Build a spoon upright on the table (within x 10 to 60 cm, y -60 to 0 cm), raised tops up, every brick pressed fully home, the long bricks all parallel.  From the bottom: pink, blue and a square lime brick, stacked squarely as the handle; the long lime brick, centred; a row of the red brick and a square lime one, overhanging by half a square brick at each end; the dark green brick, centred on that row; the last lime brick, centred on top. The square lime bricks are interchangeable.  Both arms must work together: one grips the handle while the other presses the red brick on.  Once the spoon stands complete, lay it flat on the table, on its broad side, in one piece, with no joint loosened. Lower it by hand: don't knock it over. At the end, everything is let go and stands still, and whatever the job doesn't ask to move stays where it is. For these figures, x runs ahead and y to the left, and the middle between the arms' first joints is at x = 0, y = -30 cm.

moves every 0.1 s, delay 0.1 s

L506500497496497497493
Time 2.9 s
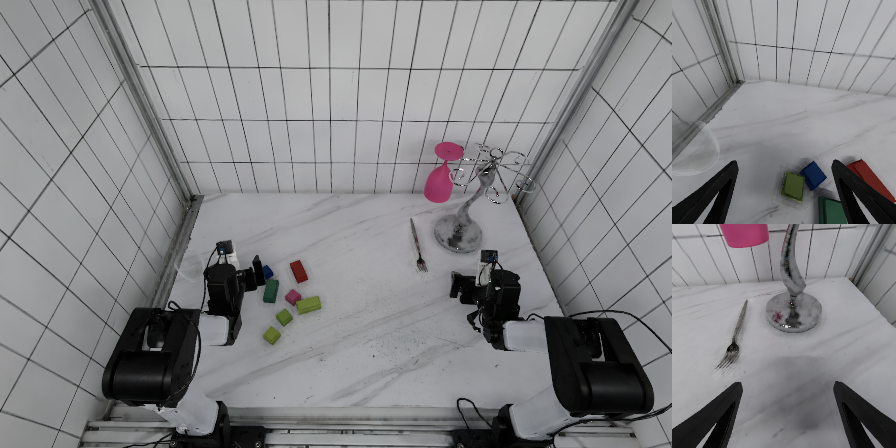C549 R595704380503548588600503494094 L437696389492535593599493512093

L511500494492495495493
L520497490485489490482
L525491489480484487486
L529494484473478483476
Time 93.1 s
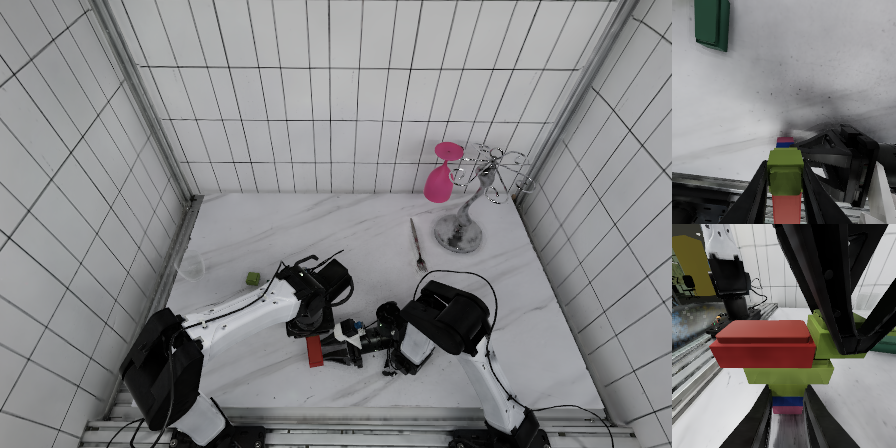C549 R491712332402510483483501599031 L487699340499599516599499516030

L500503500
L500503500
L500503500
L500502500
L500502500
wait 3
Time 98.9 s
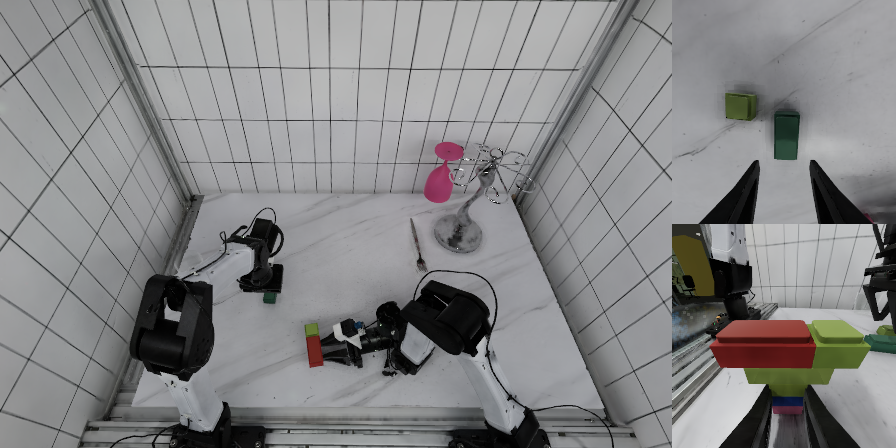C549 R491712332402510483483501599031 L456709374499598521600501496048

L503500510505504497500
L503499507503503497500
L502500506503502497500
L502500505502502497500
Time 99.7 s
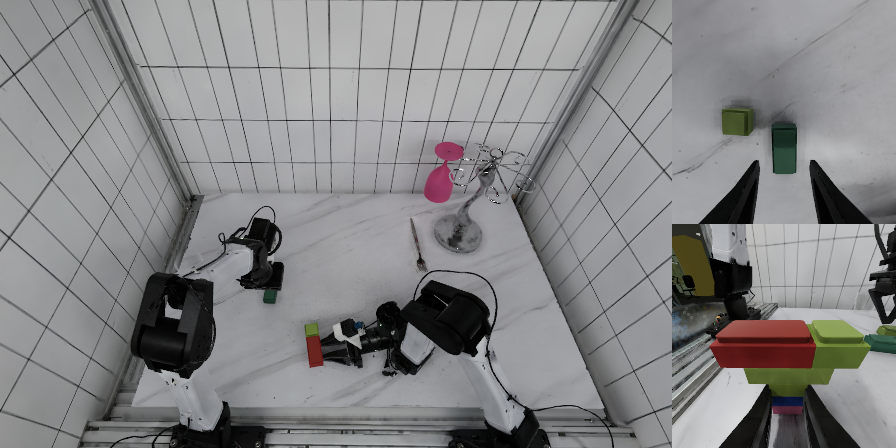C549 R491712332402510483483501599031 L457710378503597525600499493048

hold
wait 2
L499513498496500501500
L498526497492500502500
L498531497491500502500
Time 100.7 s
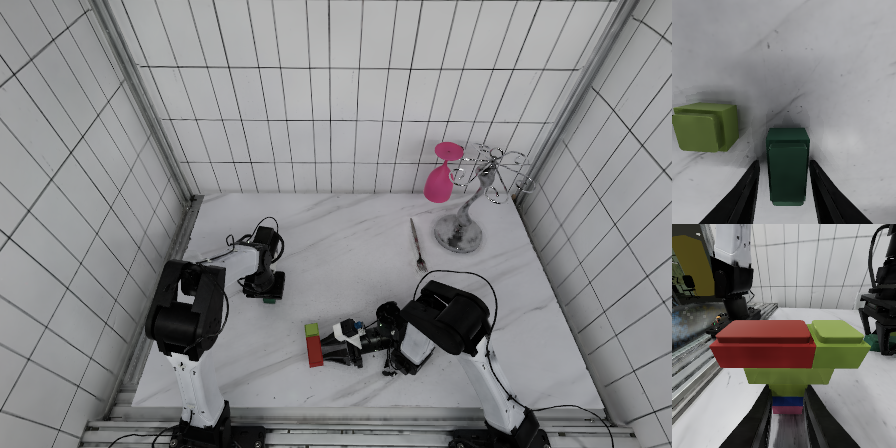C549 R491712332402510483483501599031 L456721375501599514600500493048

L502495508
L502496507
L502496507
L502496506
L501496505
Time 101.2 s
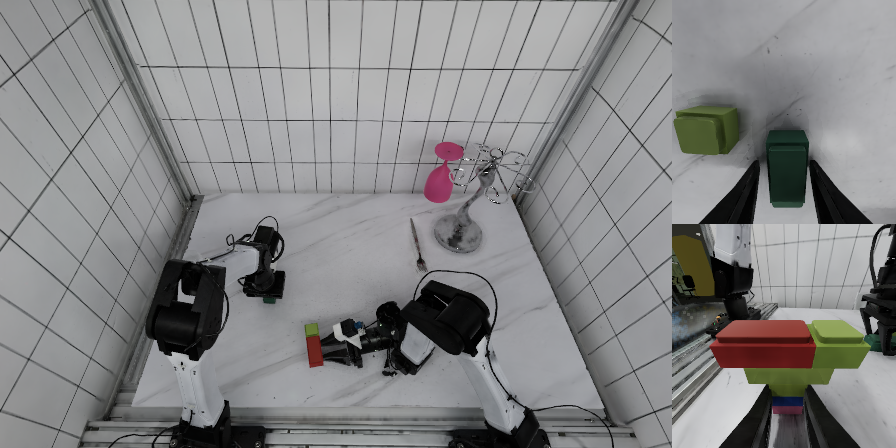C549 R491712332402510483483501599031 L456721376501599515600500493048

L501498502500500500460
L501500500499500500460
L501501498499500500469
L500501497499500500470
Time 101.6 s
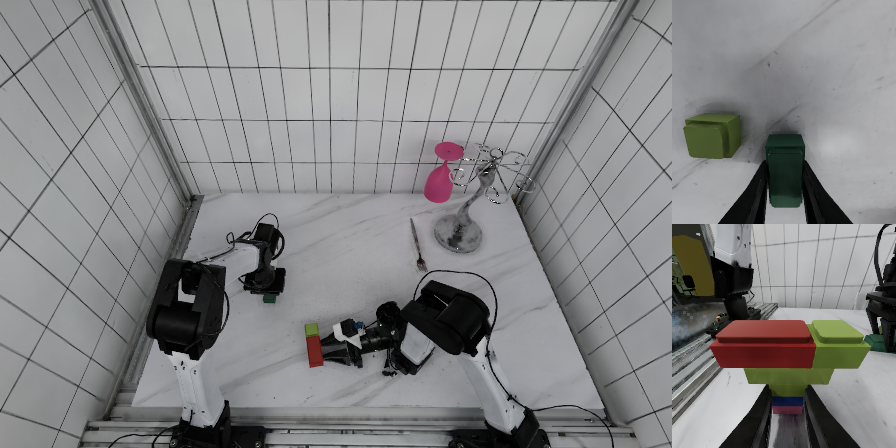C549 R491712332402510483483501599031 L456720378502599516600500493030

L500500497499500500470
L500490498
L500480498
L500467499
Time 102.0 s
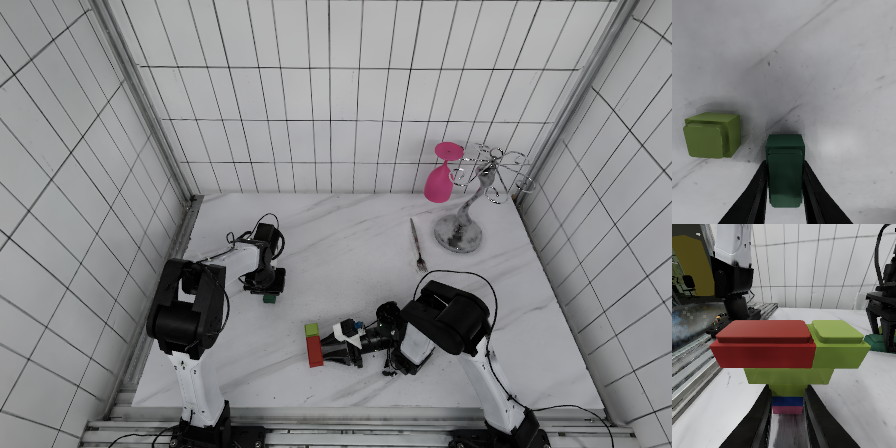C549 R491712332402510483483501599031 L456720377501599515600500493030

L500456500
L505444492
L511435483502498499490
L521433467502494500490
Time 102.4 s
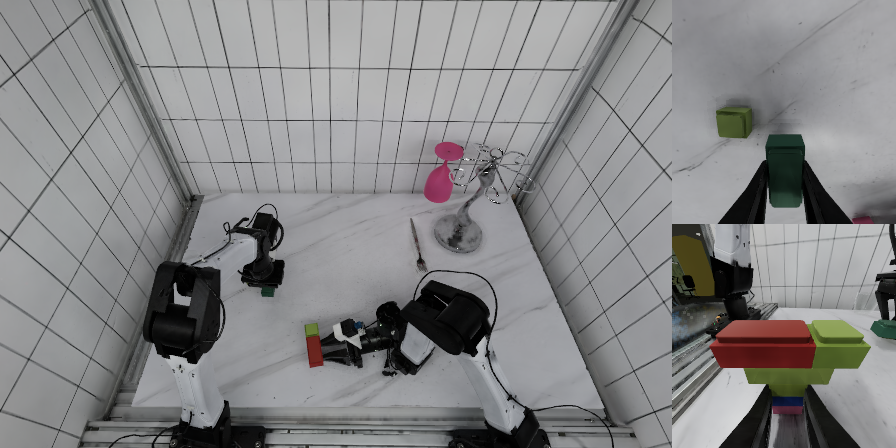C549 R491712332402510483483501599031 L457709378501599515600500493030

L529435456501491500490
L533445444499488500490
L532452441499485501490
L531462437499483502490
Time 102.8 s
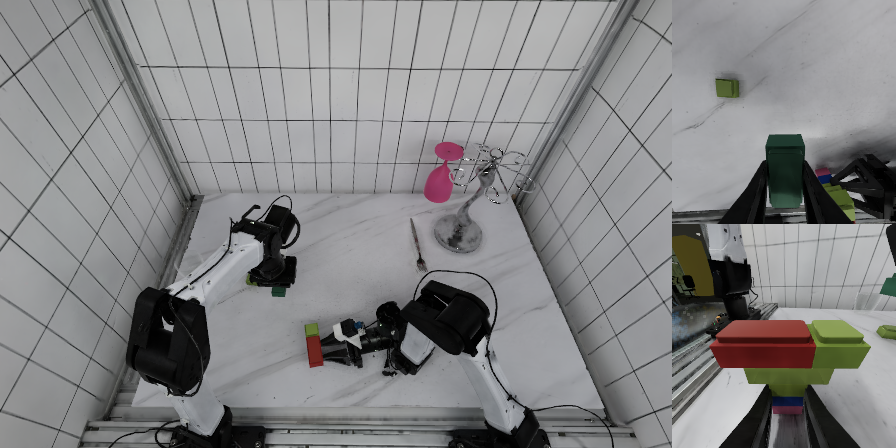C549 R491712332402510483483501599031 L467693368503599517600498494031

L532467437500482502490
L529477440501481502490
L525485445501480502490
L516497458502483502490
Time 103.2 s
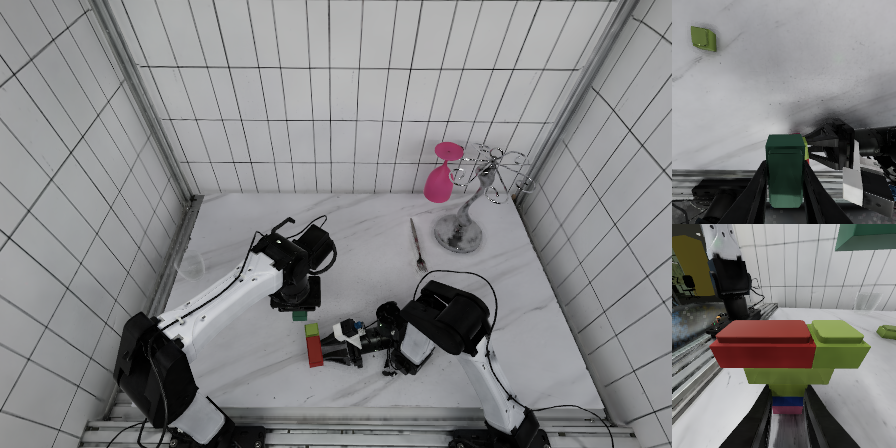C549 R491712332402510483483501599031 L483683345501599515600498503031

L509505468502486502490
L500513480502489502490
L496515489503491501490
L497514496504493500490
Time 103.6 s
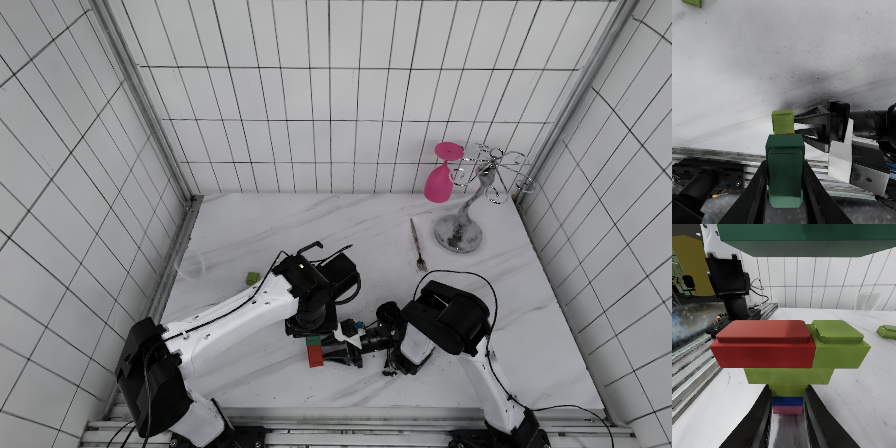C549 R491712332402510483483501599031 L489686333498599512599501510031

L499511499505495499490
L500508500506496499490
L500507500505497499490
L498503501505498499490
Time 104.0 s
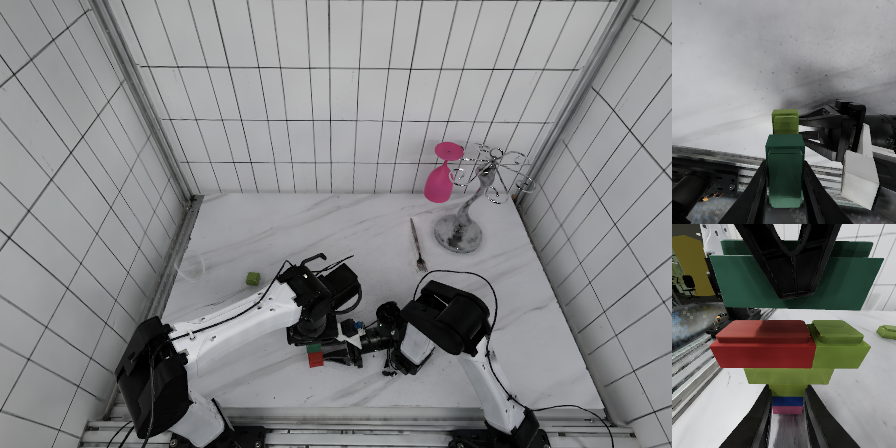C549 R491712332402510483483501599031 L489691332497599512599502514031

L497499503505498499490
L496497503505498499490
L496497502504498500490
L495497501504498500490
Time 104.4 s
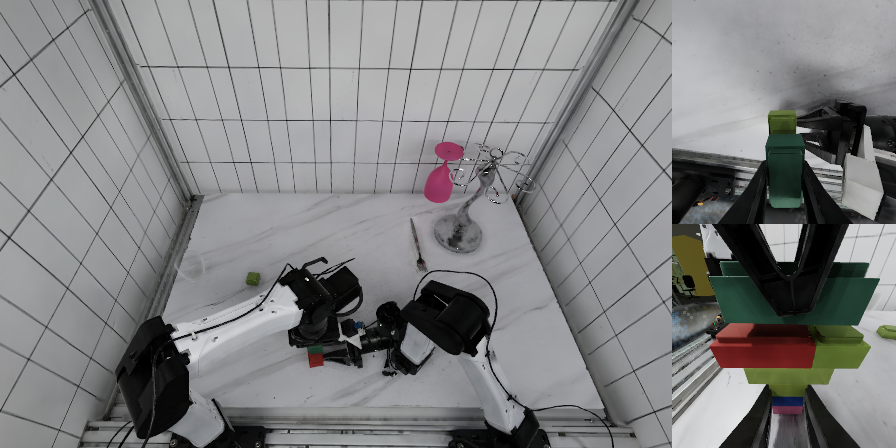C549 R491712332402510483483501599031 L490692332497599513599501514031

L495497501504498500490
L495497501503498500490
L497497501
hold
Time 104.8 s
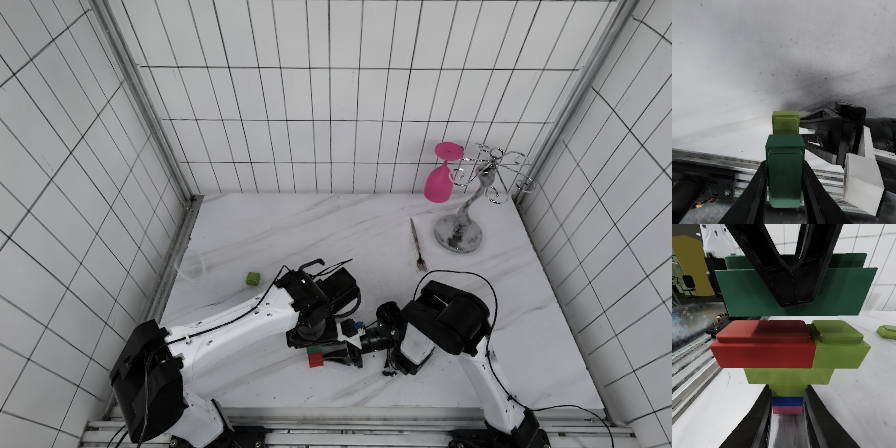C549 R491712332402510483483501599031 L489691332498599515599500516031

hold
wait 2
L500504499499501500490
L500507499497502500490
L501509499497502500490
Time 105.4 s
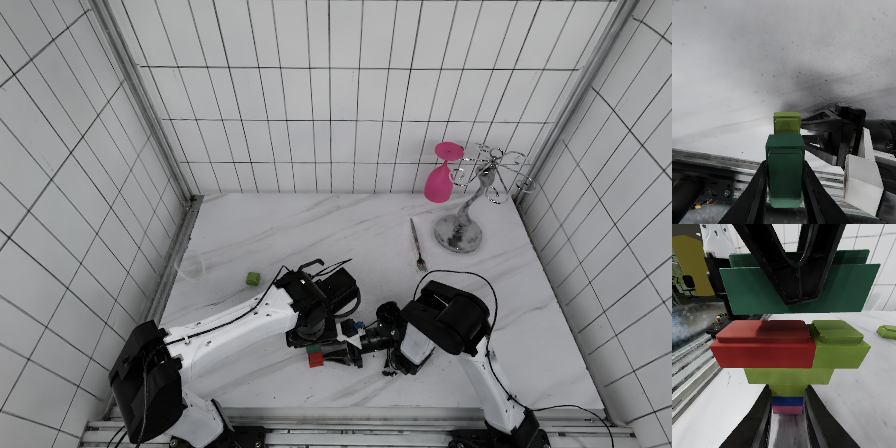C549 R491712331402510483483501599031 L488691332497599516599500517031

L503509498
L504509497498502499490
L504509497
L504506498
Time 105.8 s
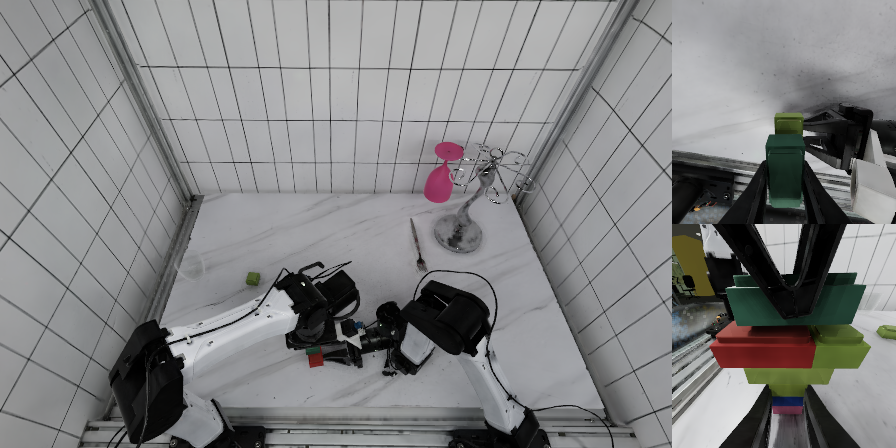C549 R491712331402510483483501599031 L488693332497599516599500517031

L504504499
L504503499
L503503498
L503503498
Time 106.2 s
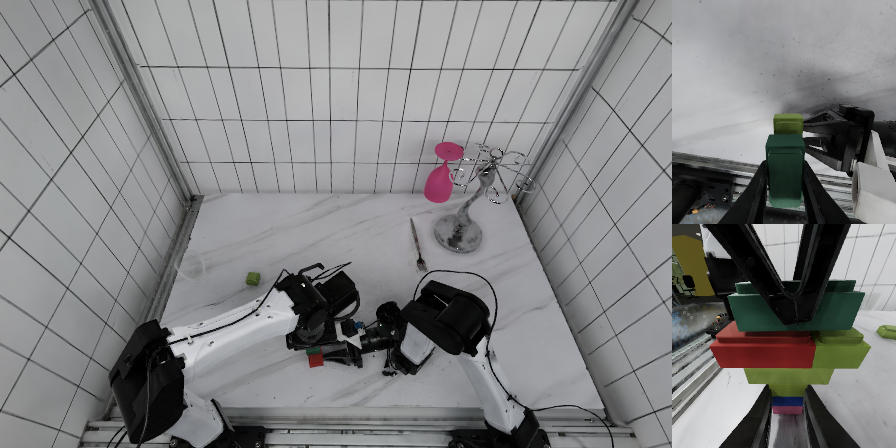C549 R491712331402510483483501599031 L488694332497599516599500517031

L502503498
L502503498
L501503499
L501503499
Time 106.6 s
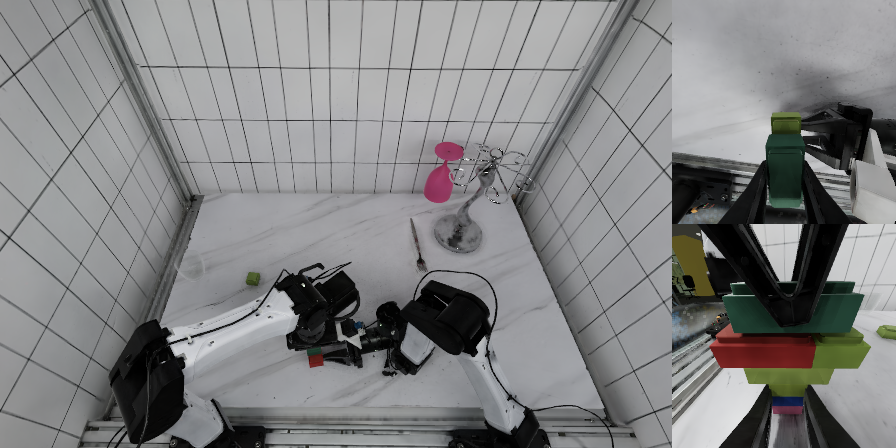C549 R491712331402510483483501599031 L489694332498599516599499516031

hold
hold
hold
hold
